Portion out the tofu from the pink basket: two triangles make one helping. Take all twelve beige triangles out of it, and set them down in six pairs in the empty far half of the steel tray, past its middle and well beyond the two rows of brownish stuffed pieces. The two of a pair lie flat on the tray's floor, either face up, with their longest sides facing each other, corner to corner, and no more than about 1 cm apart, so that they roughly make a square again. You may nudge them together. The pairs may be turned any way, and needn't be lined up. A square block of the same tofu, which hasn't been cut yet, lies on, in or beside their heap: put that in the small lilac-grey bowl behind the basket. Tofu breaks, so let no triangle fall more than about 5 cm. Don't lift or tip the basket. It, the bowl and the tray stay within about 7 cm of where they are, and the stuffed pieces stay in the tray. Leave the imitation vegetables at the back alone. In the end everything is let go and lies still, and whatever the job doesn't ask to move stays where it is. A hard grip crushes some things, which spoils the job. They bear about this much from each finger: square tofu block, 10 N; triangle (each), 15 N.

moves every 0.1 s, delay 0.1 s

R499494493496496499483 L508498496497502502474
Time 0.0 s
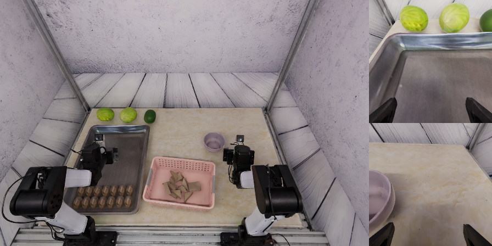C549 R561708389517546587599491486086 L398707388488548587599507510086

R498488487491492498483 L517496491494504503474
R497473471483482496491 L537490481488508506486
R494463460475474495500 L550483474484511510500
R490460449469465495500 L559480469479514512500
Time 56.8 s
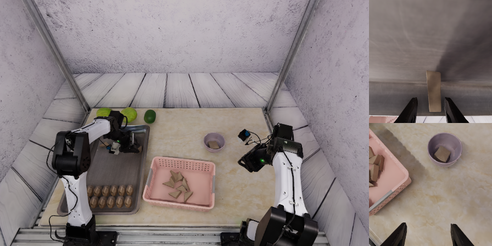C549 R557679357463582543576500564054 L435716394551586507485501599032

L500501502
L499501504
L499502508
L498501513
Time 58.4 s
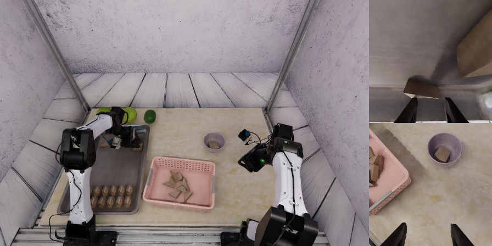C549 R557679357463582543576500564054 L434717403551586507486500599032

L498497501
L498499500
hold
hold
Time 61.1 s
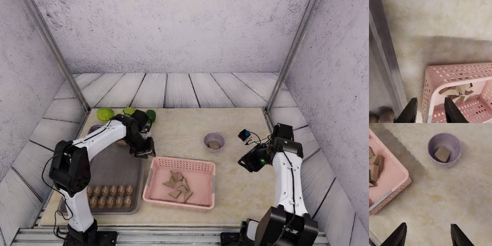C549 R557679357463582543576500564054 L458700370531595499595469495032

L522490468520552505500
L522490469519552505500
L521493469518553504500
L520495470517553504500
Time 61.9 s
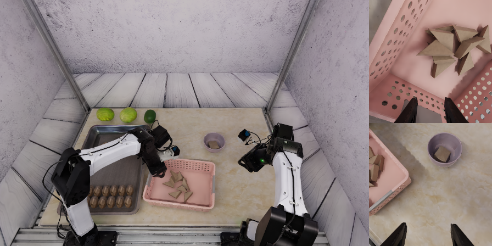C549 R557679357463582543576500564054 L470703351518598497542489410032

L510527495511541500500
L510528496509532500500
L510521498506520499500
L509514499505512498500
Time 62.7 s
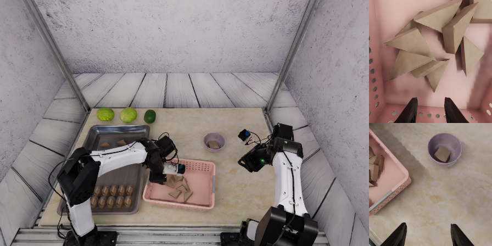C549 R557679357463582543576500564054 L472713349515599499500499400032

L503503497501502498500
L503503497
L503501497
L504498499
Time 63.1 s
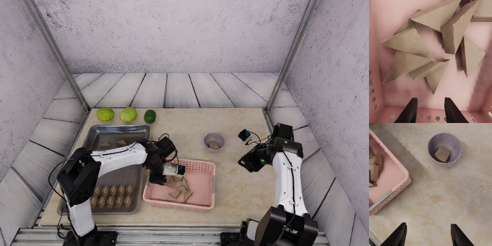C549 R557679357463582543576500564054 L472714349515599499499499400032

L503497499
L502497500
L501497499
L501497499
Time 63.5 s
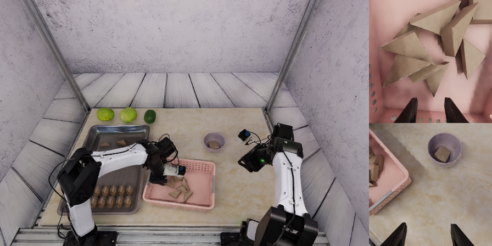C549 R557679357463582543576500564054 L473715349515599500498500400032

L501497499
L501497499
L500497499
L500498499
L500498500
hold
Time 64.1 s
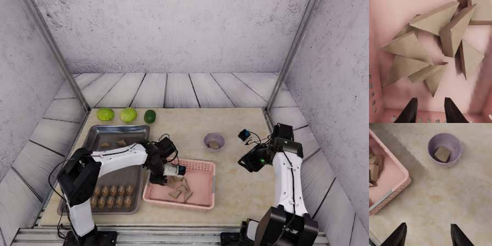C549 R557679357463582543576500564054 L473714348516599499498500400032

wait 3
L500500500
L501502500
L503504499
L505506499
L506509498
L506512499
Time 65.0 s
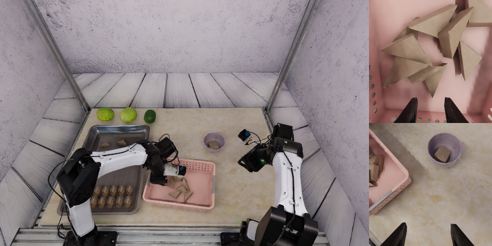C549 R557679357463582543576500564054 L473714348517599500497500400032

L504515500
L503517501
L502517501
L501518500
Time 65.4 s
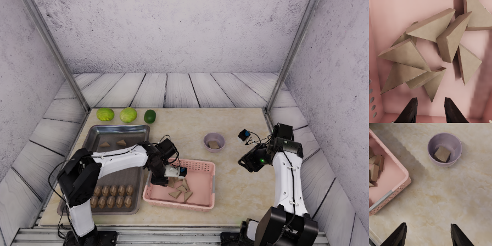C549 R557679357463582543576500564054 L475715348518598501496501400032

L500520500
L500520500
L500519500498499502500
L500517500
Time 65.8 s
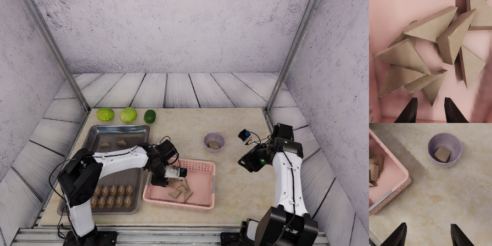C549 R557679357463582543576500564054 L475717348518598501496502400032

L500516500
L500515499498499502500
L500514499498499502500
L499514499498499503500
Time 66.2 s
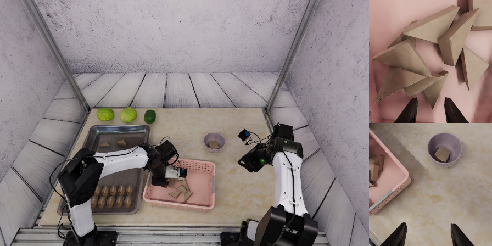C549 R557679357463582543576500564054 L475718348518598501496502400032

L499513499498499503500
L499513499498499503500
L499511500
L500506501
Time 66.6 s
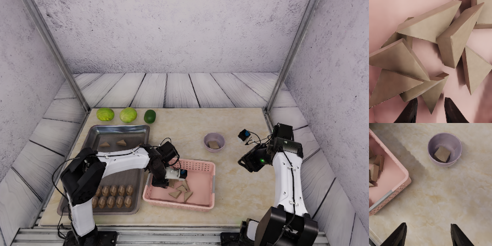C549 R557679357463582543576500564054 L475720347517599500497500400032

L500502501
hold
hold
hold
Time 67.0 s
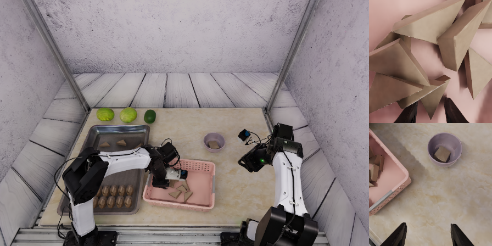C549 R557679357463582543576500564054 L475721347516599499497500400032

hold
L499500501501500500485
L499500501500500500485
L499500501500500500491
hold
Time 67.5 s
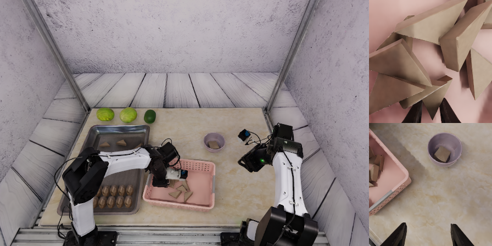C549 R557679357463582543576500564054 L475721348516599500497500400019

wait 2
L499496499
L500492499
L500480499
L501468500
L501463501
L503462502
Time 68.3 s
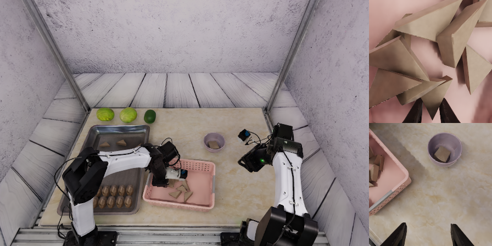C549 R557679357463582543576500564054 L474719347514599498497499400019

L502469502502500497500
L502476501502500497500
L502481501502500498500
L503483502503501497500
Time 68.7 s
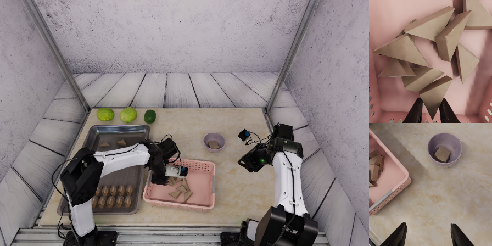C549 R557679357463582543576500564054 L474715347514599498498498400019

L504483503503501497500
L504483504503500497500
L504485504503500497500
L503490503502500498500
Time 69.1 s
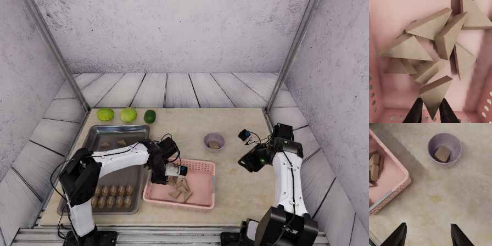C549 R557679357463582543576500564054 L474712347515599499498499400019

L501496501
hold
L500502500
L500502500
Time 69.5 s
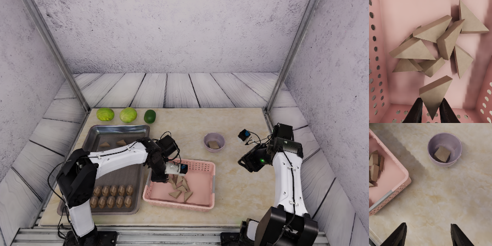C549 R557679357463582543576500564054 L475710348516599500498500400018

L500502500
L500502500
L500502500
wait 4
L500492500500498500500
L500482500500495500500
L496464504500488501500
L491450508500482502500
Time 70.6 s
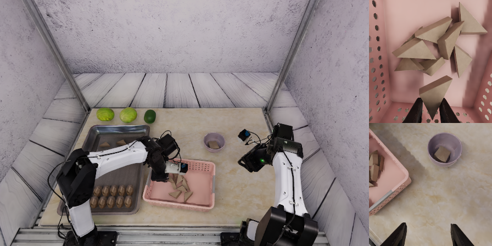C549 R557679357463582543576500564054 L475707348516599500499500400018

L475455520500477502500
L459466531499474503500
L441484542498472504500
L437493549498472504500
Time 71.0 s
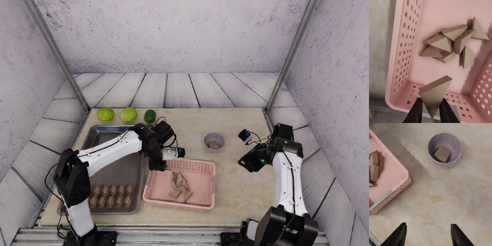C549 R557679357463582543576500564054 L470695357516599505520502402018

L440499550499474503500
L443504552499476503500
L446516551498477502500
L447524551498477502500
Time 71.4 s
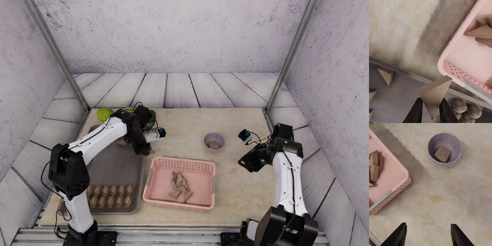C549 R557679357463582543576500564054 L451692374512599510547503412018

L449532549499476501500
L452536552501476500500
L455538553502476500500
L456538554503477500500
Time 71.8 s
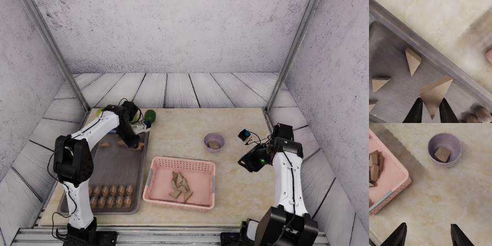C549 R557679357463582543576500564054 L432703391508599510570501428018

L468533544504481500500
L478528533504485499500
L492519519503491499500
L500512513503495499500
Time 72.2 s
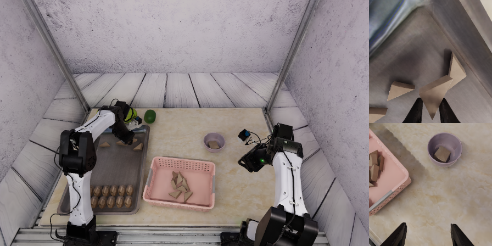C549 R557679357463582543576500564054 L423711401506599512580502440018

L502508509502497500500
L501507506
L501507504
L501507504
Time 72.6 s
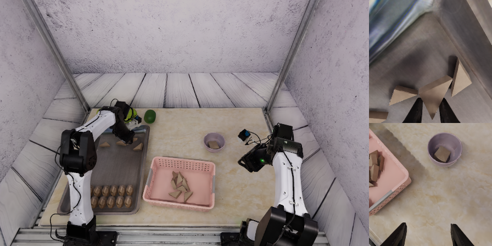C549 R557679357463582543576500564054 L423712403506599514581503442018

L501507503
L501507503
L501507503
L500505502
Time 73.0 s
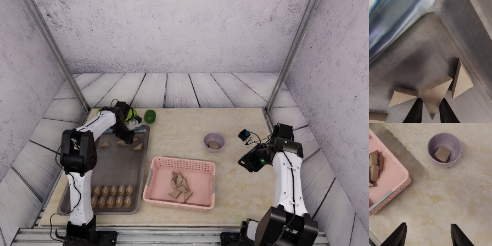C549 R557679357463582543576500564054 L423713403506599514582503443018

L500502501
hold
hold
hold
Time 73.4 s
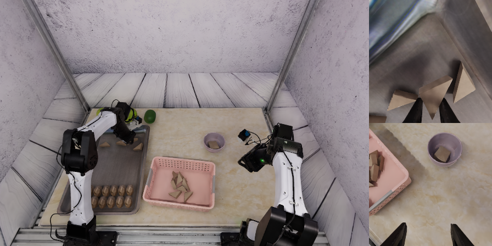C549 R557679357463582543576500564054 L423714404506599514582504443018

L498499499499494500500
L497499499498488499500
L493498497497474499500
L490498495495462499500
L486500492493453499500
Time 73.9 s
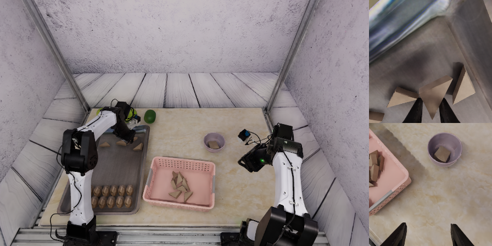C549 R557679357463582543576500564054 L422713404504599515591502459018

L484500491492448499500
L484500490492445499500
L483501488492444500500
L481501487493442501500
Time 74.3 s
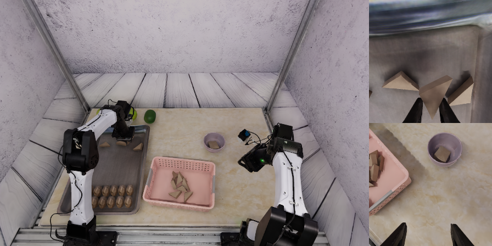C549 R557679357463582543576500564054 L421713404500599512600500500018

L479500487494441502500
L478500487494441503500
L477500487495442504500
L477500487496442505500
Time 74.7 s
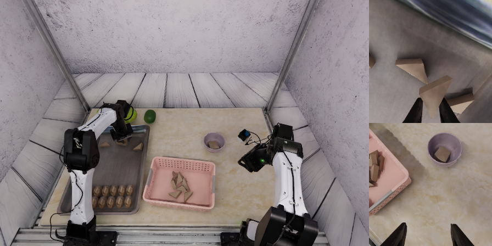C549 R557679357463582543576500564054 L417712404495600508585500552018

L477501485496442505500
L478500485497442506500
L477500485497442507500
L481503485497451507500
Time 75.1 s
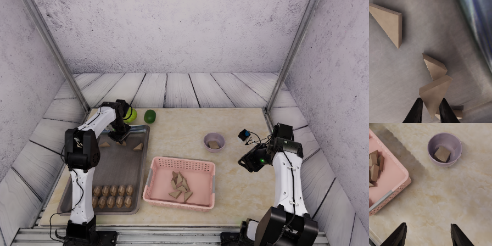C549 R557679357463582543576500564054 L413712403490599504546501589018

L485506485497459506500
L490508485496473505500
L493508486495484504500
L494507487495491504500
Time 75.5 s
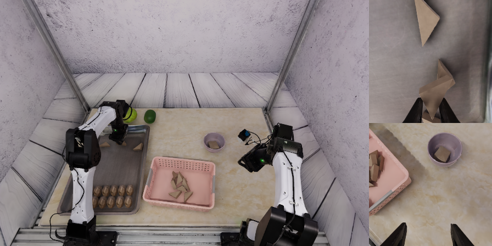C549 R557679357463582543576500564054 L411712402486599501511500599018

L494506487494496503500
L493505487494497503500
L493505487494499503500
L494505487494499503500
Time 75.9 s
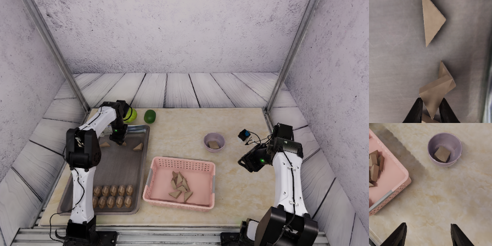C549 R557679357463582543576500564054 L411713402486599501506500600018

L494505487494499503500
L494505488494500503500
L496505490495500502500
L497504492496500501500
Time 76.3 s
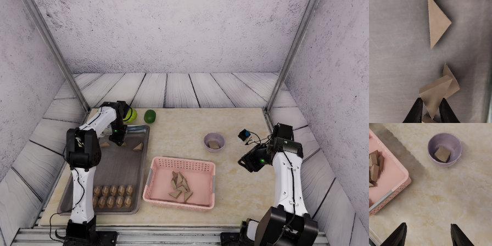C549 R557679357463582543576500564054 L410713401484599498505503600018

L499502495
L499500498
hold
hold
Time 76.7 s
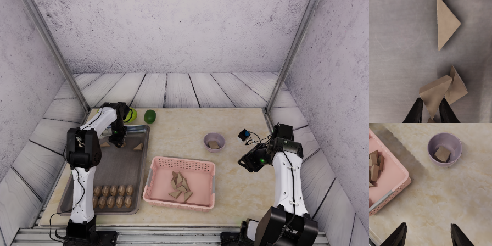C549 R557679357463582543576500564054 L410714399483598495505506600018

hold
L500501501
L500504501
L499509501
L500513501
L500514503
L500514505503500500500
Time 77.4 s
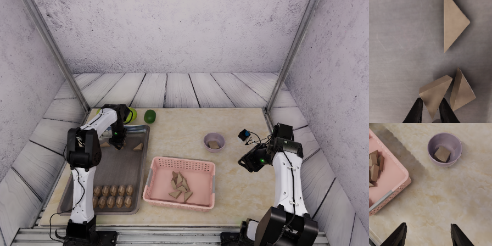C549 R557679357463582543576500564054 L409716397483598493505508600018

L500511507504500500500
L500508507504499499500
L501503508504499499500
L501501508504499499500
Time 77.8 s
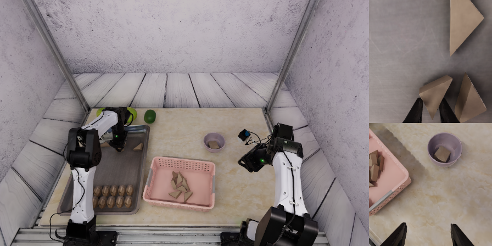C549 R557679357463582543576500564054 L409720396483598492505509599018

L501500507503499499509
L501500506503499500509
L501500506503499500505
L501500506
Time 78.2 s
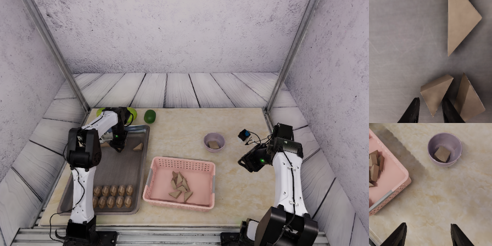C549 R557679357463582543576500564054 L409720397483598493505508600026

L501500505
L500500504
L500496502
L500492501
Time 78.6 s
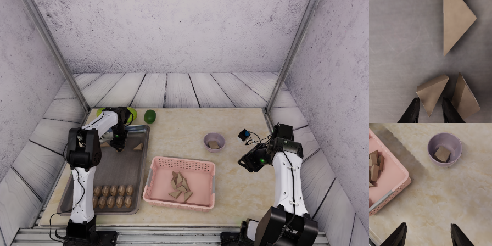C549 R557679357463582543576500564054 L409720398483598495504506600026

L500483501
L500474501
L499471503501503500500
L497473503501505500500
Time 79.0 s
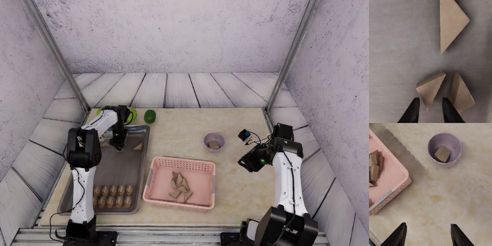C549 R557679357463582543576500564054 L409718399483599496504505600026

L494483505501512500500
L491490509502519500500
L490496511503520500540
L491500513504519500540
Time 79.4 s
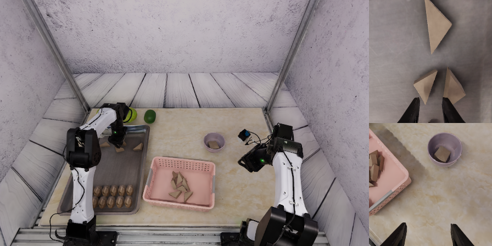C549 R557679357463582543576500564054 L408715401483599498516504599045

L495501510504514500540
L498498508504509500521
L499495506503506500511
L499493505503504500500
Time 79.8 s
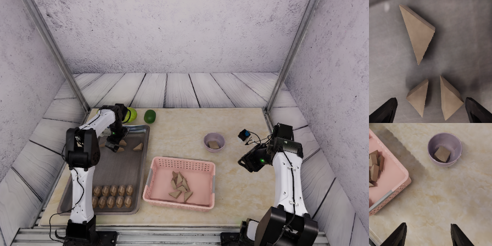C549 R557679357463582543576500564054 L407718402483599500525504597085

L499492504503503500500
L499492503502502500500
L499492502
L498492502
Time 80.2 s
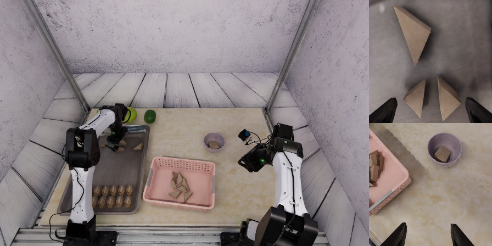C549 R557679357463582543576500564054 L407718403484599501526503596085

L498492502
L499492502
L499492502
L499492502
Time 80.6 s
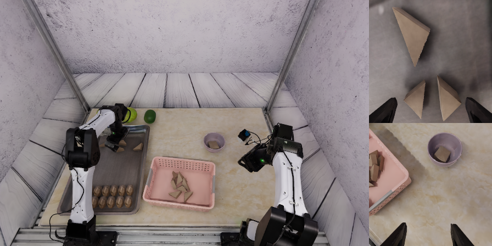C549 R557679357463582543576500564054 L407718403483599501527503596085

L499493502
L500493502
L500493502
L501495501
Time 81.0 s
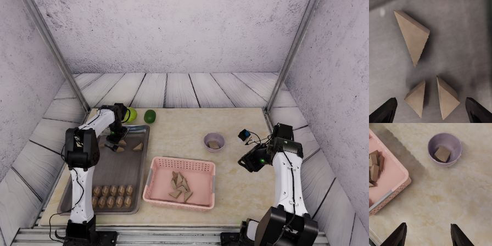C549 R557679357463582543576500564054 L407717403483599502527502596085

L500498500
L500500499
hold
L500502499
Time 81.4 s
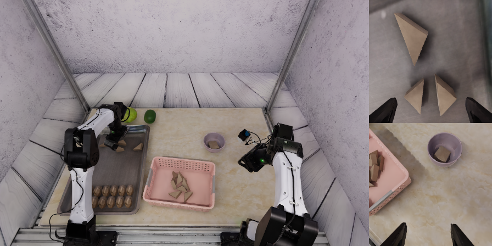C549 R557679357463582543576500564054 L407716404484599503527501596085

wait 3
L501502500
L500503500
L500506500
L500509500500501500500
L500511500
L500514500
L500514499
L501515499
L500514499
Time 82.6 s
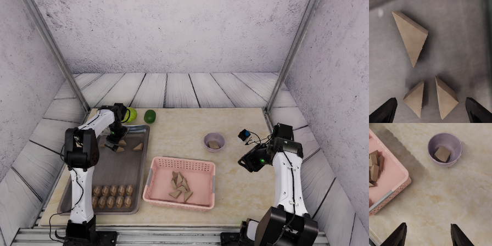C549 R557679357463582543576500564054 L407718403484599503528501596085

L500512500
L501509500
L501508499
L500508499
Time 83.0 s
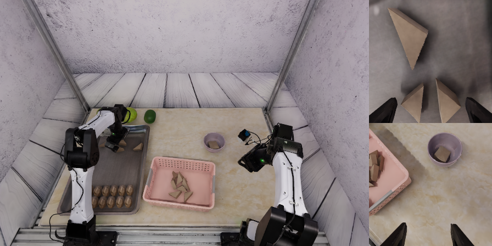C549 R557679357463582543576500564054 L407719403484599504528501596085

L501507499
L501507499
L501506499
L501505499
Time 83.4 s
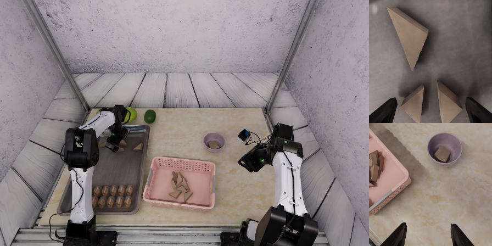C549 R557679357463582543576500564054 L407720403484599504528501596085

L501503500
L500503500
hold
hold
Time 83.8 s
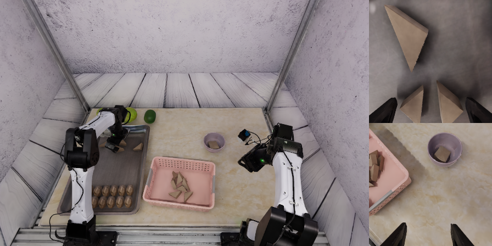C549 R557679357463582543576500564054 L407721403484599504528501596085

L500502499
hold
L501502499
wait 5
L500501499499500500466
L500501499500500500466
L500501499500500500481
hold
